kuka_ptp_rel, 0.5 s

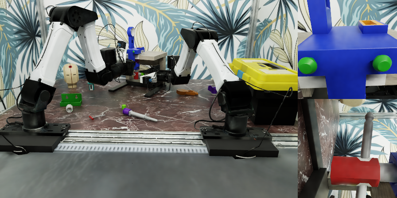R joints 19 145 86 55 -48 -94, 525 10 77, 39 92 -6, 3 5 100, 30. L joints -31 122 47 80 -8 1, 457 54 148, 91 -40 6, -40 -92 0, 26. Camera -658 -73 354, 95 4 -32, 4 -100 0

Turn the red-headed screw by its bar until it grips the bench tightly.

R: PTP_REL {A1 0.08, A2 -0.02, A3 -0.11, A4 0.17, A5 0.16, A6 0.10}
R: GRIP(29.1)
L: GRIP(0.0)
